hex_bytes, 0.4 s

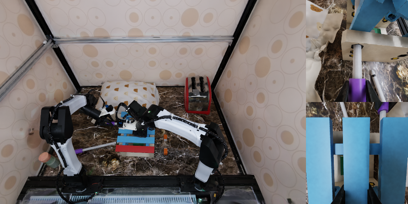R -86 687 375, -34 92 21, 4 -20 98, 32. L -250 753 463, 75 65 -15, -5 -18 -98, 24. Camera 866, 0 76 64, 100 0 0

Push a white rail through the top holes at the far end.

800800800800800800C6080A7FE8057FD80C7F9A3A
